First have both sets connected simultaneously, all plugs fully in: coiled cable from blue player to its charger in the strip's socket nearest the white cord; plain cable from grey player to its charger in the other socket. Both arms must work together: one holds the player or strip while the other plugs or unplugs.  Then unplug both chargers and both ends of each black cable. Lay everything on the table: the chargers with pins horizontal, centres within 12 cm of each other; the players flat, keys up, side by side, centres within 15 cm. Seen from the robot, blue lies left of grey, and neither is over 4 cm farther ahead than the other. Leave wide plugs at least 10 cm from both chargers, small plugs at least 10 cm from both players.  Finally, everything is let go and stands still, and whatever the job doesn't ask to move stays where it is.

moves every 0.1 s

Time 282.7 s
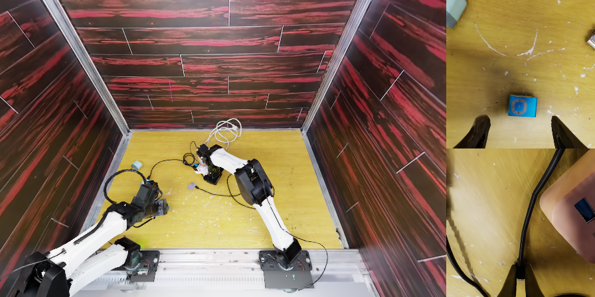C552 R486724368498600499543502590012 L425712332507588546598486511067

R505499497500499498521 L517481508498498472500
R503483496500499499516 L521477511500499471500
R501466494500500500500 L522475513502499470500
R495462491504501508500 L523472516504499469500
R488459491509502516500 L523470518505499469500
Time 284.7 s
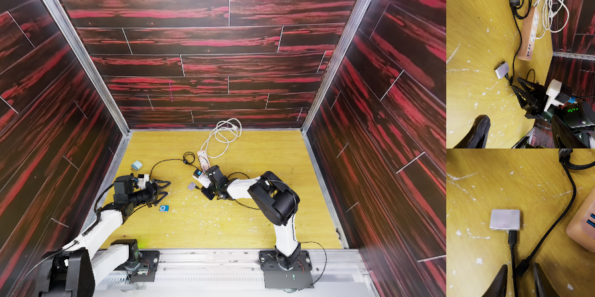C552 R472719359443573538553498585030 L436695346567547557536412530067

R481482501506501514500 L503493500503503498500
R485483503504501511500 L503494500503502499500
R489485503502500508500 L502496500
R491489501501500506500 L501498500
R493491500500500504500
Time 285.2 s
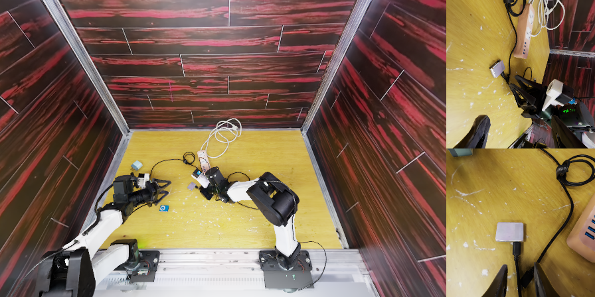C552 R469717359438566542554498584030 L437694346569544557535410528067

R493492499500500504500
R494493499500499503500
R495494499
R496495500
R497496500
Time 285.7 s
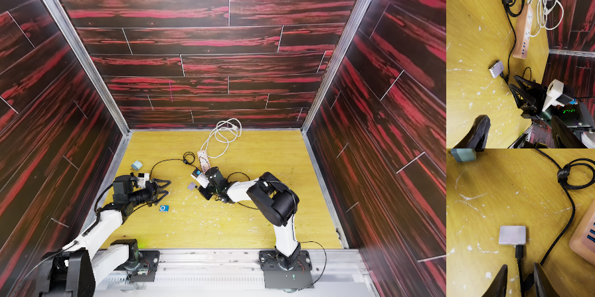C552 R468716359436565541554500584030 L437694346569544557535410527067

R498496500
R499496501
R499496502
R499497502
R499497502
R499497502
R499497502
R500497502
R500498501
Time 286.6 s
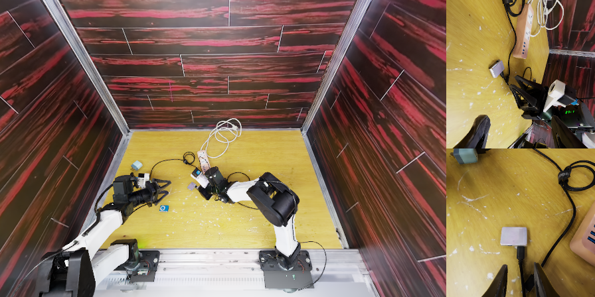C552 R468715359436565541554500584030 L437694346569544557535410527067

hold
hold
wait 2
R496506504
R492511507
R490515508499501500500
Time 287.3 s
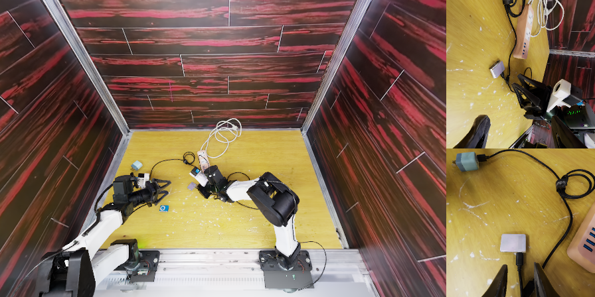C552 R466713361434562542554499584030 L437694346569544557535410527067

R492524505
R496530501497501497500
R497528500497501497500
R498523500498501497500
R499520500498501498500
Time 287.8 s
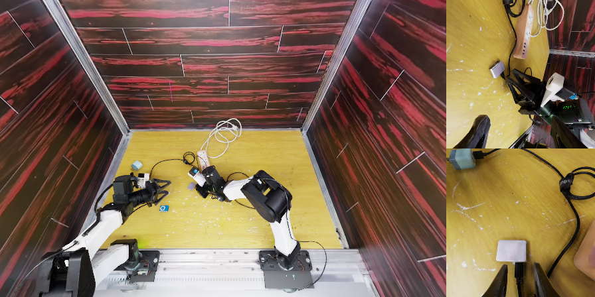C552 R463717362434563542553499585030 L437694346569544557535410527067

R500521499498501498500
R501524498498501498500
R501525498497501497500
R502523497497501497500
R502521497497501497500
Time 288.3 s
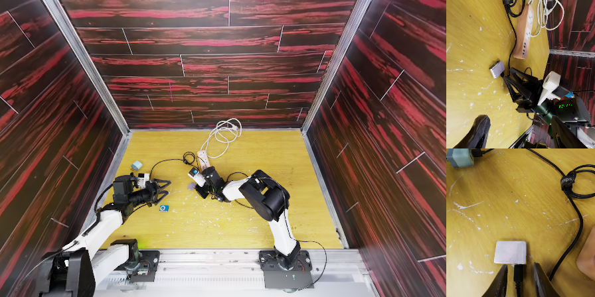C552 R463719363434562542553499585030 L437694346569544557535410527067

R502519497498501498500
R502519497497501498500
R503519497497501497492
R503520496497501497492
R503518496497501497484
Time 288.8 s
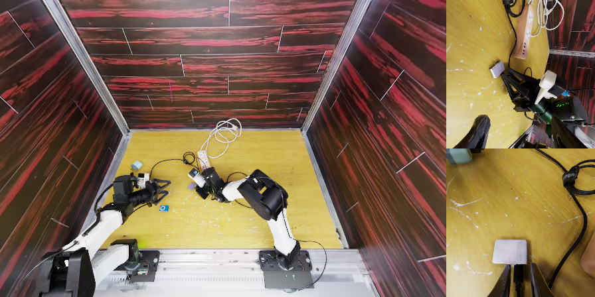C552 R463722362435563541553500585020 L437694346569544557535410527067

R502511497498501498486
R502504499499501499489
R502502500500501499492
R502502500500501499495
R502502499500500499495
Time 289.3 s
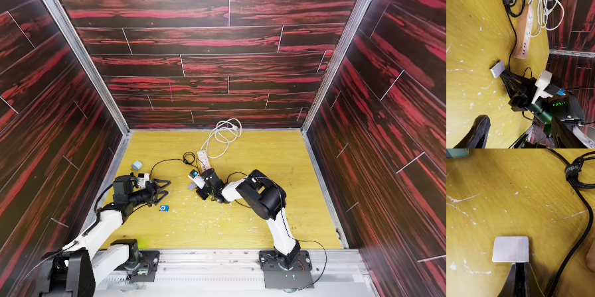C552 R463723362435564542554500584010 L437694346569544557535410527067

R502502499
R502502499
R502502499
R502502499
R502502499
R502502499
R501502499
R501502499
R501502499
R501501499
R501501499
R501502499
hold
R501486499499500500491
R501471499498501501491
R501461499497501501491
R499460501492503508491
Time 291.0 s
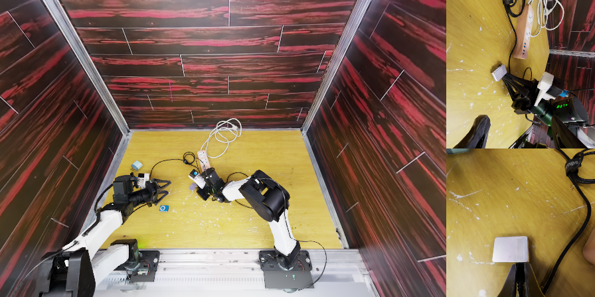C552 R465721360438567539554501584010 L437694346569544557535410527067

R495461505488506514491
R491465505484507519491
R491466506482508521491
R488463505481508523491
R487460505481508524491
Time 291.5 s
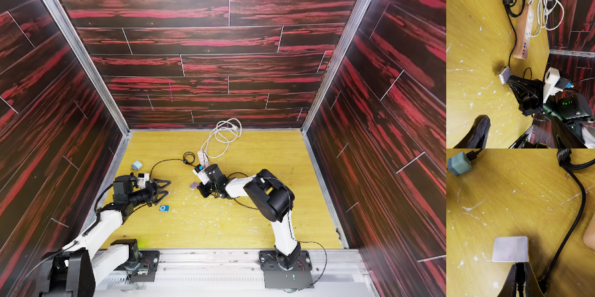C552 R466718360432567531561528574010 L437694346569544557535410527067

R486458505481508525491
R486456505482508526491
R485454506483508526491
R486454505483508526491
R487456505483507526491
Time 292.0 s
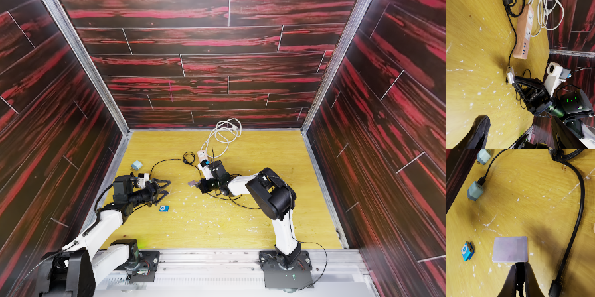C552 R465714360423559524561558554010 L437694346569544557535410527067

R489458504483507526491
R491460503482507525491 L504499504500499496500
R491461503482507525491 L507498508500498493500
R491461503482507525491 L510497512499497489500
R491462503482507525491 L513495514499497487500
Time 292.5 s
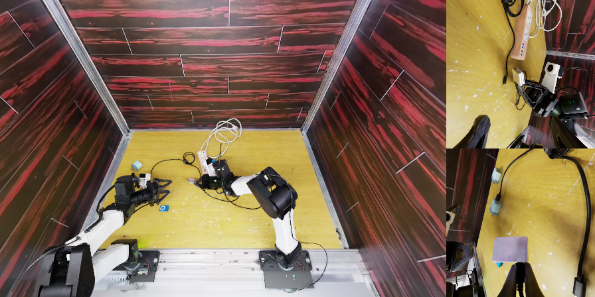C552 R464709360413546520550582529010 L438695348570541558529409528067

R492463503482507524491 L513492516500497486500
R493465504482507524491 L513489517502496486500
R494467504482508524491 L513488517502496485500
R494469504481508523491 L513488517502496485500
R495473504482507522491 L511487517503495486500
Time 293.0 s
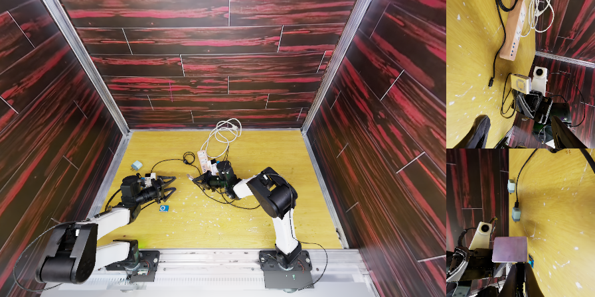C552 R463703360407531521532595501010 L443695352574531560514406531067

R495474504484506520491 L510487516503495487500
R496475504487505518491 L508486514503496489500
R496477504493503514491 L505488511503497492500
R496478504494502513491 L504489509503497493500
R497480503494503513491 L506492509502497492500
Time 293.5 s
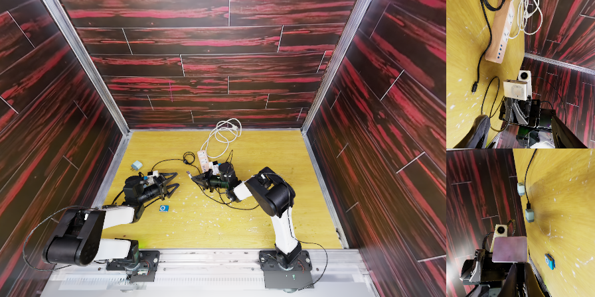C552 R462699360405521524517597483010 L446692356574521563503404528067

R498482503492503513491 L507495508500498492500
R498483502492503512491 L507495508500498492500
R498483504496503510491 L504493506501498494500
R498483504499502508491 L503494505501498496500
R498486504501501506491 L501496503501499497500
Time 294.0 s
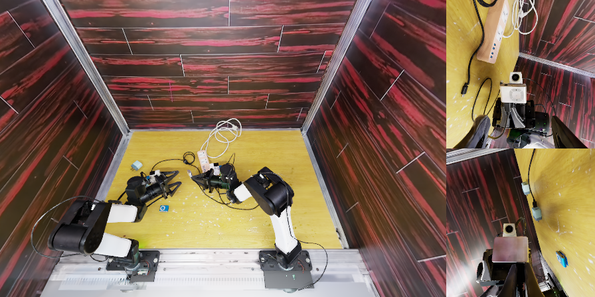C552 R462697360404516525509596473010 L448691358575516564497404528067

R498488504502501504491 L501498502
R498489503503500504491
R498489503503500504491
R498490503503500503491
R499492503502500502491
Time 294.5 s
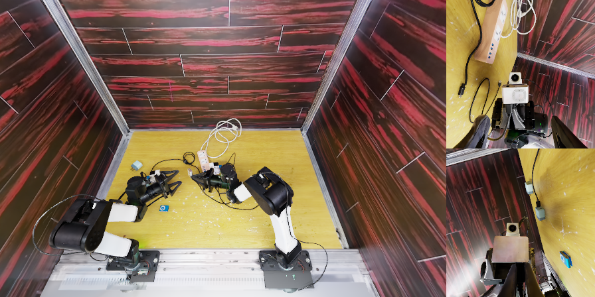C552 R462696361404514525507596473010 L448691358575515565495404528067

R499494503
R499495502
R499495502
R499496502
R499496501
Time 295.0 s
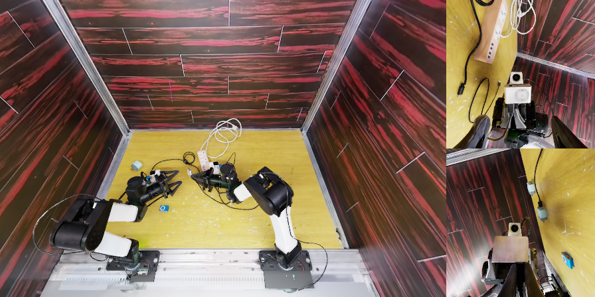C552 R462695361404513525506596474010 L448691358575515565495404528067

R499498500
hold
hold
L507503506500500500495
L513504512500500501495
L511502512
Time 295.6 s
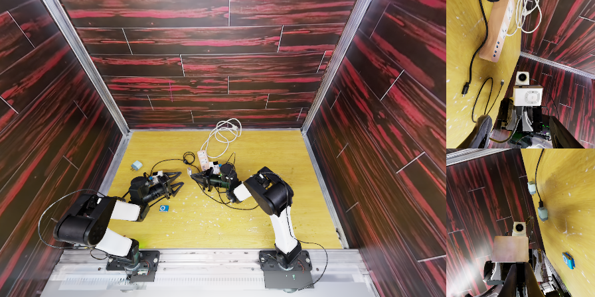C552 R461695361404512525506597474010 L451694358576518563497405531063

L510495516503499500500
L508492517505498499500
L510494516504499499500
L508494515503499499500
L507491514504499499500
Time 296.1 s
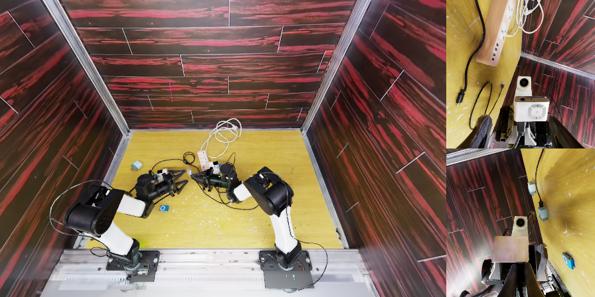C552 R461695361404512525506597474010 L454695362575518563497405530063

L506491513504499499500
L506493511503499499500
L506494511
L506494511
L504493510
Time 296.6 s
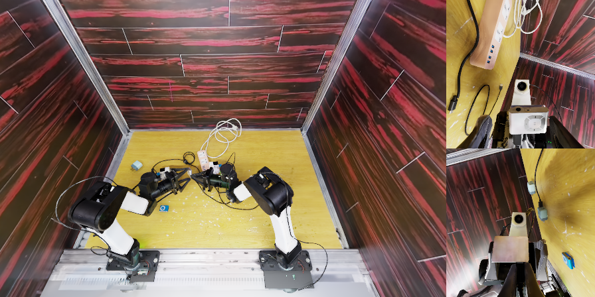C552 R461695361404513525506596474010 L457695365575517564497405530063

L502493508
L501493506
L501494506
L501494505
L501494505
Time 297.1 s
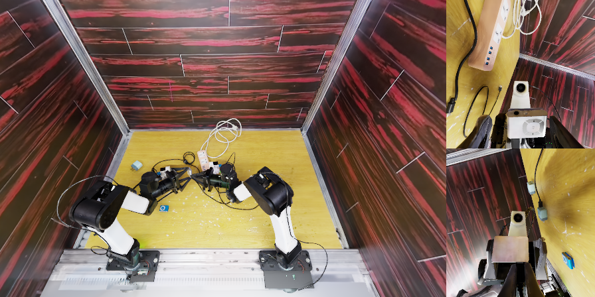C552 R461695361404513525506596474010 L457695366575516564496404529063

L501494504
L500496503
L500498501
hold
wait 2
L500500500500500500494
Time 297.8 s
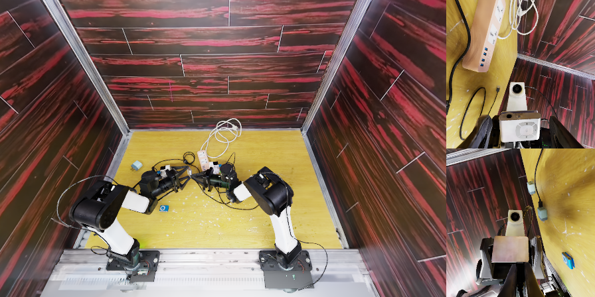C552 R461695361404513525506596474010 L457694367575515564496404528062

L500500500500500500494
L500500500500500500488
L500500500500500500488
L500500500500500500488
L500500500500500500488
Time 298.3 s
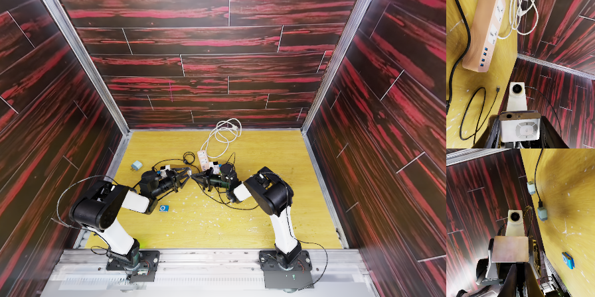C552 R461695361404513525506596474010 L457694367575515564496404528042

L500500500500500500488
L500500500500500500488
L500500500500500500488
L500500500500500500494
L500500500500500500494
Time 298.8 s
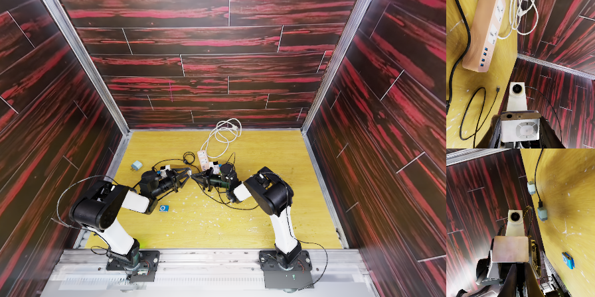C552 R461695361404513525506596474010 L457694367575515564496404528040

L500500500500500500494
L500500500500500500504
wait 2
R502498495500499501491 L497501503500498501500
R503497490500498501491 L494501506500497501500
R505496485500497501491 L491502509500495501500
R506496481500496501491 L488504511499494501500
R506497478500495501491 L486506513499492502500
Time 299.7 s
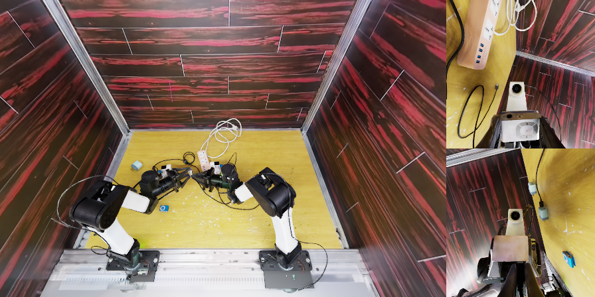C552 R463694360404512527506597474010 L459692366577513562496404526040

R504498477500494501491 L482508516498490502500
R503498475500493501491 L478509518498488503500
R501498477500492501491 L476510520498487503500
R501498475500491501491 L473510522498485503500
R501498474500490502491 L471511524498483504500
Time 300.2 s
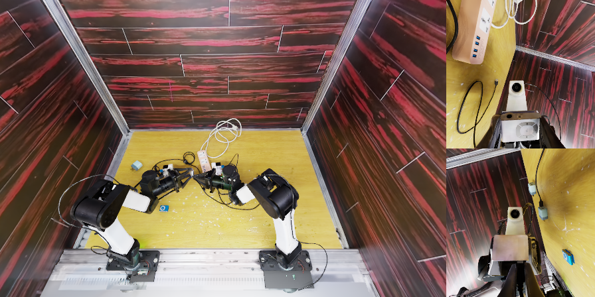C552 R464693359405513528506596474010 L460692365580512559496404526040

R501498471500490502491 L469512526497482504500
R501498470500489502491 L467512527497481504500
R500498471500489502491 L467512527497480504500
R498499477500491501491 L473510521497484504500
R499503486499495500491 L489507508498493503500
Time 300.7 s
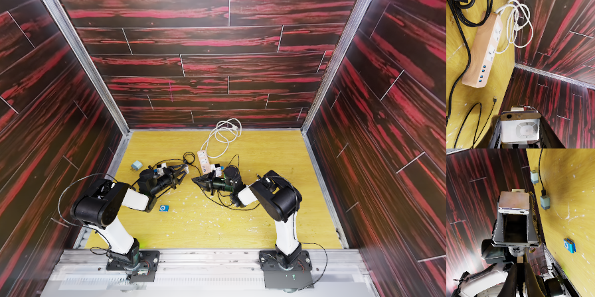C552 R465690354403510521505597476010 L453694372569515571494404526040

R500507490499497499491 L494506504498497502500
R501508491498497499491 L495505503
R501508491498498499491 L497504501
R501507493 L499503500
R500505495 L499503500
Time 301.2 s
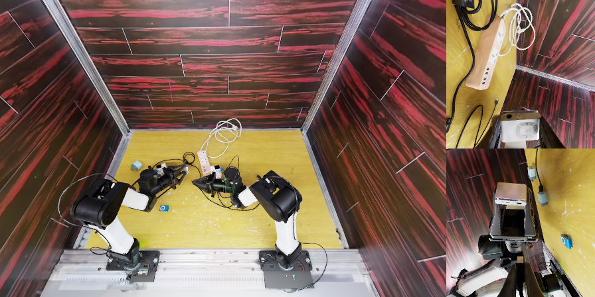C552 R465692351402511519506597475010 L452695372568517571494404528040

R500502498 L499502500
hold
hold
hold
hold
R500502501
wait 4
R505504501506498496491 L499501493499503507500
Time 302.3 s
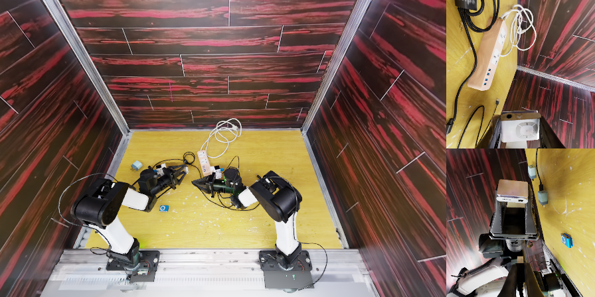C552 R465692351402511518506597476010 L452696372568518572496404528040

R510506501513495491491 L498503486497507514500
R515508502519493487491 L497504479495510519500
R518507502523492486491 L499503476495513522500
R518504502526491486491 L500510473492514524500
R517505500526490485491 L499519469489514525500
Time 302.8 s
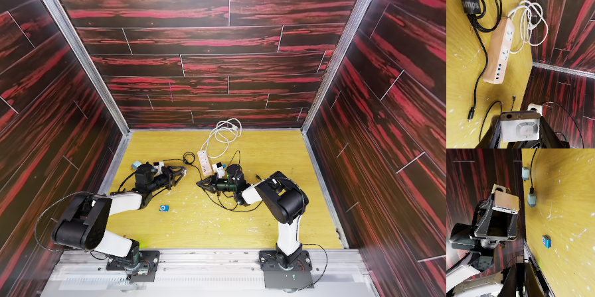C552 R470695351403521514521598497010 L450694368568535565520406529040

R517506500526490484491 L498522466488514526500
R517505501526489484491 L498521465488515526500
R516504502527489485491 L498519466489515526500
R516505502527489485491 L497517466490514526500
R516506501526489484491 L497518465490515526500
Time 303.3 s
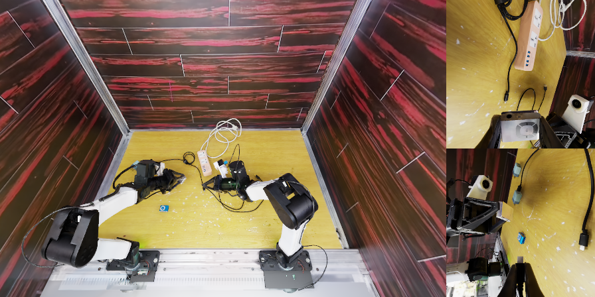C552 R476699351407535512537588528010 L449699359562560550551421532040

R516506501526490484491 L496517465490514526500
R516506503527490484491 L494517467491514526500
R516507504527491484491 L494516467491514526500
R516508505527491484491 L493516468492513526500
R516508505527491484491 L492517469492513527500
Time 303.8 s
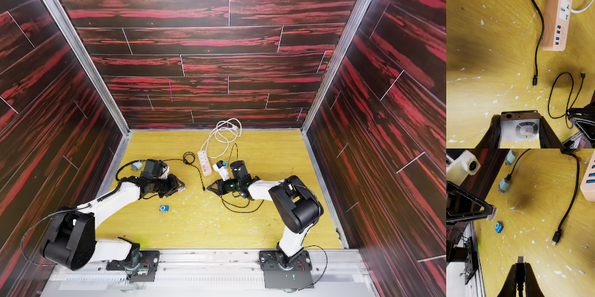C552 R481704350413548513546568557010 L448703350548581535577442527040

R516508505527491484491 L491518470491513527500
R516509505527491484491 L489519471491512527500
R516511504526492484491 L488519471491512527500
R516513502526492484491 L488518471491512528500
R516515501525492483491 L487517473491512528500
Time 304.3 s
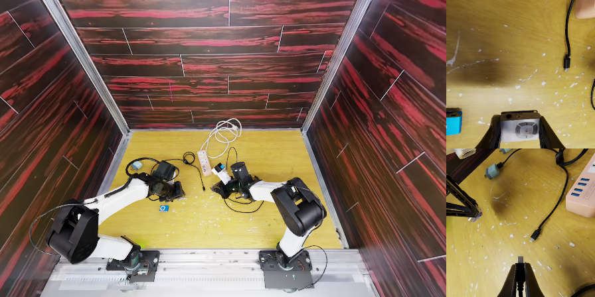C552 R486708351421557521548539579010 L448709342526594521594470516040

R516514501525492483491 L487515475491511528500
R513511501526491483491 L485518474492510527500
R512510500526491483491 L485520473492510526500
R512519502521493488491 L485524476494507519500
R513529503515495492491 L486527481496503513500
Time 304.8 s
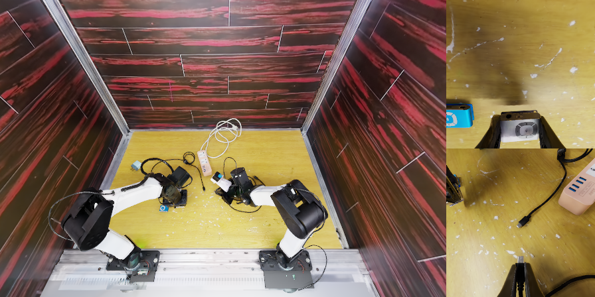C552 R490715350429564529544508590010 L447717336504599513600495504040

R511526504509497495491 L487521486498501508500
R507522504505499497491 L490518488498500506500
R504511506505500499491 L494514491499500505500
R502506506504500500491 L495510492499500504500
R503506504 L493508490498500504500
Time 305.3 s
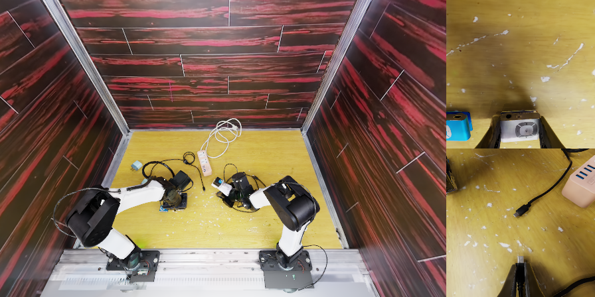C552 R491721350429564531541501591010 L446722336502599513600498503040

R504505503 L493506489497500504500
R504505502 L492505489497500504500
R505505501499501498521 L492505488497500505515
R504505500499501498521 L491505488496500505515
R503504499499500499516 L493504489497500504511
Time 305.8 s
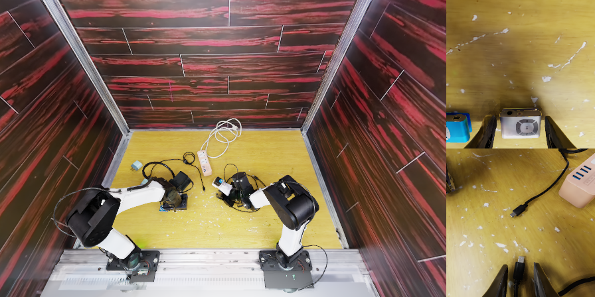C552 R492721351430563532542500591029 L445722335501599513600499503054

R502504499 L494503491497500503500
R502503498 L495502493498499503500
R500502498 L497500496
R502484497 L498485499
R503467496 L498470500
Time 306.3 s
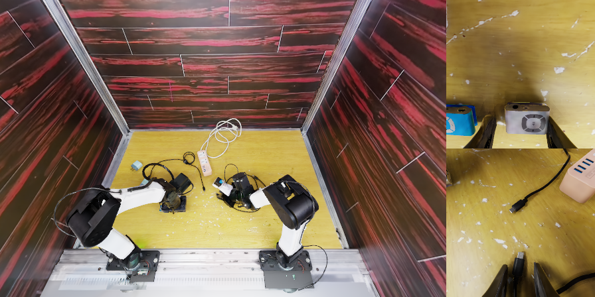C552 R493722351431565531542501591029 L443722332496599510600503503054

R495457499500495501508 L491463507506502498514
R484452504501489504508 L486459516513503496514
R471463507500483504505 L474466521518506496507
R465473504498479504500 L464477523520508497500
R472485498497482503500 L471488518516508499500
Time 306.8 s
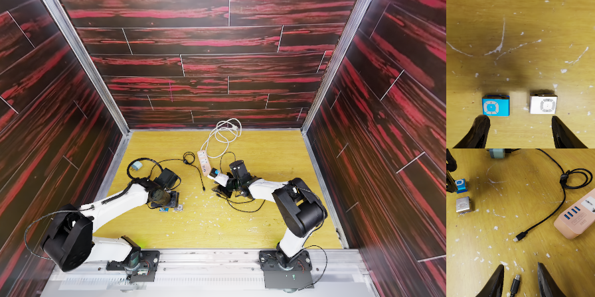C552 R486707355425561524530499595037 L434711335500597523600500502067

R471488497497480503500 L475487523519510498500
R467486495497477504500 L476483530523512497500
R469484498498480504500 L480483528521510496500
R466481497499479505500 L479481530523511496500
R464481495498477505500 L480481533525513495500
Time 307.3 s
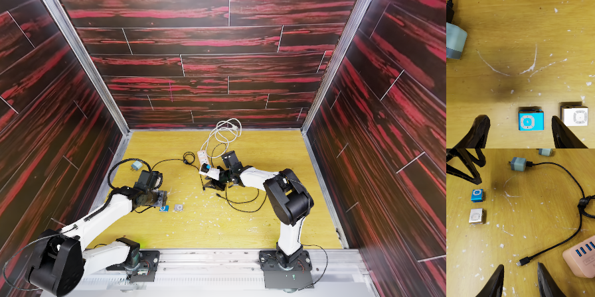C552 R475703358420559506509501600037 L421710340503591540600499496067

R469484495498481504500 L484484528521512495500
R469483494498480505500 L482483531523513496500
R470483492497479504500 L481483535526515496500
R471484495497480504500 L482484532525513496500
R471484494497479504500 L479484534527514497500
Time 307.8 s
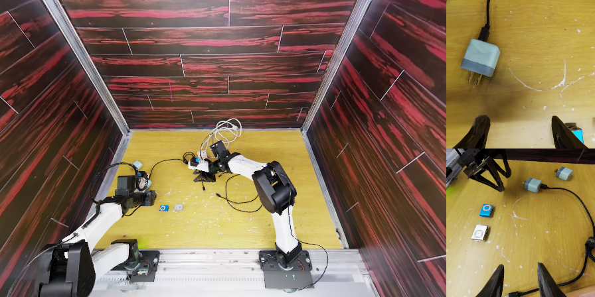C552 R463698361417555489486499599037 L409711345508584554600495492067

R474485490495480504500 L481482537529515497500
R474486490495480504500 L479484536528515498500
R483490487495485502500 L488483530524513500500
R487491486495487502500 L492479529524514501500
R489491486494488501500 L492478527523512501500
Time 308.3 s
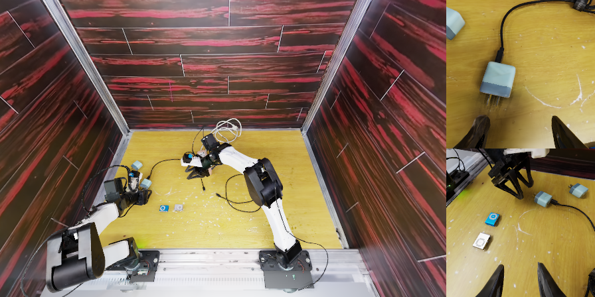C552 R455695363419553475469499595037 L401713352516573567598493483067

R486489490495489502500 L488482524521510501500
R487491490495490502500 L490483521519509501500
R490493488495491501500 L493482520518509502500
R492493488495492501500 L493481519517508502500
R492493488495492501500 L493482517516508502500
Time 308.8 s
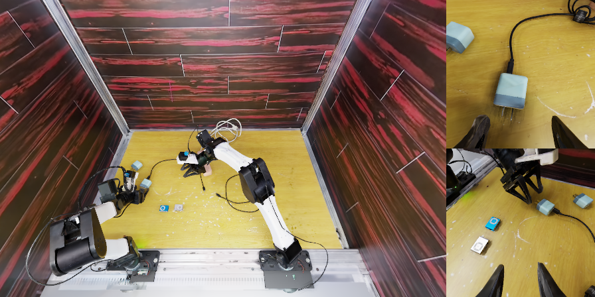C552 R451693364421552468461497592037 L397714355520566573597493479067

R492493489495493502500 L492483516515507502500
R492493489495493502500 L492483515515507502500
R494494489495494501500 L495482514514506503500
R496494489495495501500 L497482513513506503500
R497495488495496501500 L499482512511505503500
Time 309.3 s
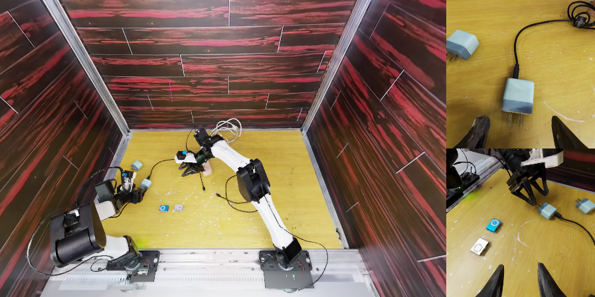C552 R449692364422552464457497590037 L395713357522562576597494476067

R498495488495497501500 L499484510510505503500
R497495490495497501500 L498484509509504502500
R497495490495498501500 L498485509509504502500
R497496492496498501500 L498486508508503502500
R498497494497499501500 L499489507506503502500
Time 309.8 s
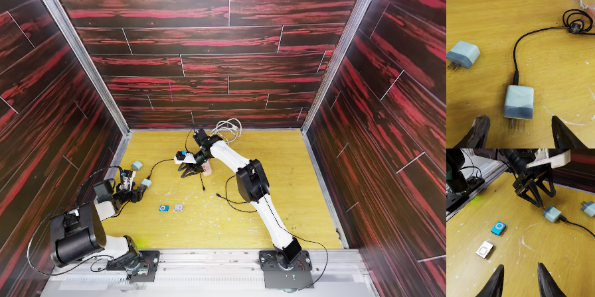C552 R448691361423550461455500589037 L395711358524558578596496473067

R499498497 L499492505504502502500
L498495503
L498497502
L498498502
L499498502
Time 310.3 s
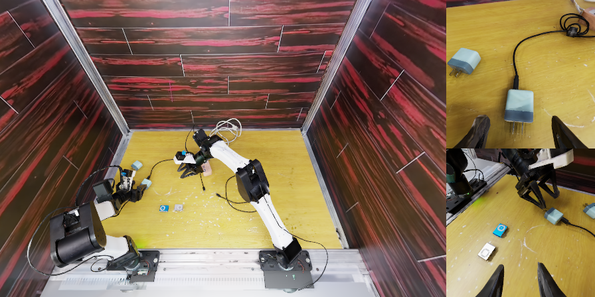C552 R448691361422549460454501589037 L395710359525556579596498472067

L499499502
L499499501
hold
hold
hold
L502509506499501499500
